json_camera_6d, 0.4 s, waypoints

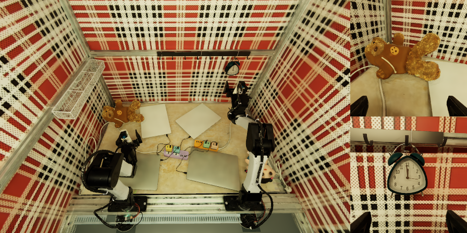R 386 -218 927, 5 -94 35, 100 3 -6, 92. L -289 109 885, -30 -70 64, 95 -28 14, 93. Camera 890, 0 -63 -77
{"right": {"position": [0.386, -0.218, 0.927], "rotation": [-0.045, -0.352, -0.935, 0.998, 0.035, -0.061], "gripper": 0.092}, "left": {"position": [-0.289, 0.109, 0.885], "rotation": [-0.082, -0.653, -0.753, 0.949, -0.281, 0.140], "gripper": 0.093}}

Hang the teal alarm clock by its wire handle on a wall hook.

{"right": {"position": [0.384, -0.221, 0.916], "rotation": [-0.047, -0.331, -0.942, 0.998, 0.034, -0.062], "gripper": 0.093}, "left": {"position": [-0.289, 0.109, 0.885], "rotation": [-0.082, -0.652, -0.754, 0.950, -0.281, 0.140], "gripper": 0.093}}
